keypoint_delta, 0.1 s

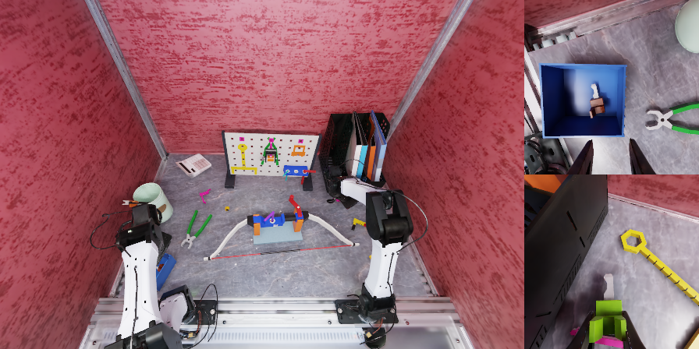R 427 835 547, 67 70 25, 37 -2 -93, 23. L -344 741 263, -29 95 15, 30 -6 95, 35. Camera 879, 1 77 63, 100 -2 0

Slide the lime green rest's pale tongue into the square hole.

R466470488504495495490496540 L509492500512496511501500526
